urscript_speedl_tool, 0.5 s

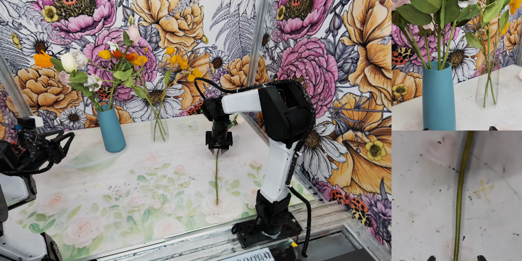R 92 551 640, 2 98 18, 100 -1 -6, 32. L -424 389 535, 35 -8 93, 93 -2 -36, 45. Camera 633, 0 57 82, 100 0 0

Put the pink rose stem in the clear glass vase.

speedl(in_tool([0.005, 0.000, 0.071, 0.02, 0.02, 0.03]), a=5) # right
rq_move(168) # right
speedl(in_tool([0.000, 0.000, 0.000, 0.00, 0.00, 0.00]), a=5) # left
rq_move(131) # left
